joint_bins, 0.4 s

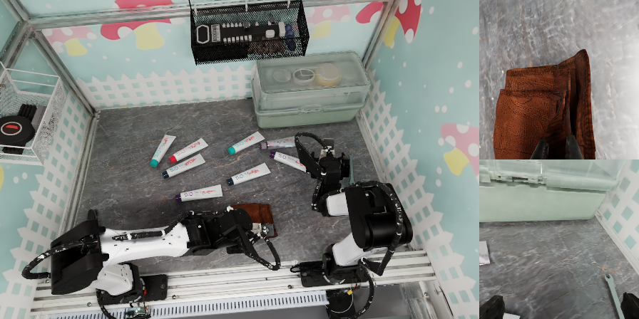R joints 0 89 19 49 21 -4, 371 -358 93, 88 -33 -34, -27 -94 21, 94. L joints -75 87 49 -15 -6 22, 125 -61 92, 29 -54 -79, -95 -5 -32, 9. Camera -132 -25 946, 52 -2 -86, -8 -100 -2

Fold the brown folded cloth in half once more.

128 128 128 128 128 128 255 181 162 179 80 199 144 12
